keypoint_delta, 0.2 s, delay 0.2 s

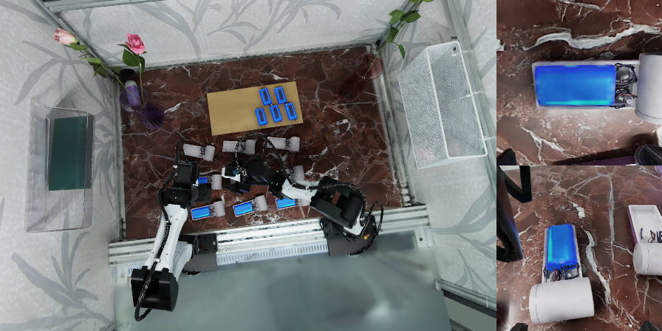R -83 1046 126, -88 46 8, 11 4 99, 77. L -198 1033 70, 0 99 15, 100 0 1, 85. Camera 1103, 0 99 16, 100 0 0

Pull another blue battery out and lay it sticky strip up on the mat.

R490509493502489475482483486 L500500500505500500496500500
